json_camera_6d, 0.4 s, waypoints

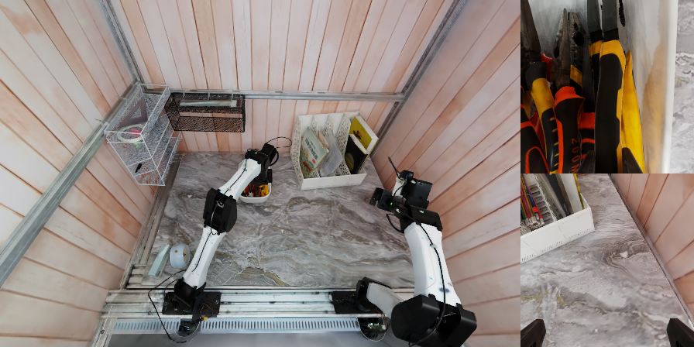R 479 94 792, 26 -10 96, 93 30 -22, 90. L 5 42 1013, 3 38 92, 100 -1 -3, 16. Camera 892, 1 -63 -78
{"right": {"position": [0.479, 0.094, 0.792], "rotation": [0.263, -0.951, -0.166, 0.930, 0.295, -0.220], "gripper": 0.090}, "left": {"position": [0.005, 0.042, 1.013], "rotation": [0.002, -0.925, 0.381, 1.000, -0.009, -0.025], "gripper": 0.016}}

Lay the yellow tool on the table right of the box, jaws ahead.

{"right": {"position": [0.479, 0.094, 0.792], "rotation": [0.263, -0.951, -0.165, 0.930, 0.296, -0.219], "gripper": 0.090}, "left": {"position": [0.012, 0.010, 0.981], "rotation": [-0.010, -0.954, 0.298, 0.997, -0.033, -0.073], "gripper": 0.000}}
